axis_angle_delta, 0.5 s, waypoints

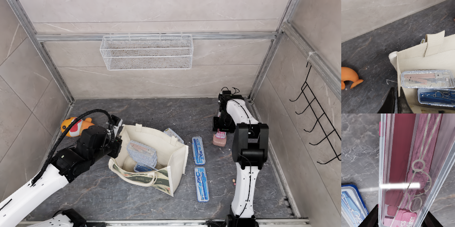R 429 -316 72, 4 -1 -100, -11 -99 0, 55. L 294 153 235, 76 -24 -61, -39 -91 -13, 3. Camera -130 -61 886, 65 0 -76, 0 -100 -1

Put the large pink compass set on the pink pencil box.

right position: -0.6 -0.1 -2.2; rotation: 0.00 1.00 0.00 2.8; gripper: 4.8
left position: 0.0 0.0 0.0; rotation: 0.26 0.94 0.20 0.1; gripper: 0.0
